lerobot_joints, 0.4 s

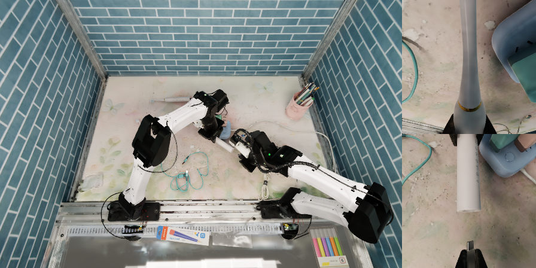R joints 43 59 37 -35 3 -8, 197 -132 110, 42 32 -85, 74 -66 12, 8. L joints -43 124 106 -66 16 -92, 290 -29 90, -12 -26 -96, 75 -66 8, 23. Camera -157 50 930, 49 -2 -87, -2 -100 1
{"right_j1.pos": 42.8, "right_j2.pos": 59.0, "right_j3.pos": 36.8, "right_j4.pos": -35.4, "right_j5.pos": 2.8, "right_j6.pos": -8.4, "right_grip.pos": 9, "left_j1.pos": -42.6, "left_j2.pos": 124.3, "left_j3.pos": 106.0, "left_j4.pos": -66.3, "left_j5.pos": 15.6, "left_j6.pos": -91.8, "left_grip.pos": 25}

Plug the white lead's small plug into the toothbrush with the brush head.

{"right_j1.pos": 43.2, "right_j2.pos": 63.1, "right_j3.pos": 38.3, "right_j4.pos": -33.5, "right_j5.pos": 3.2, "right_j6.pos": -7.8, "right_grip.pos": 0, "left_j1.pos": -42.6, "left_j2.pos": 124.3, "left_j3.pos": 106.1, "left_j4.pos": -66.4, "left_j5.pos": 15.6, "left_j6.pos": -91.8, "left_grip.pos": 0}
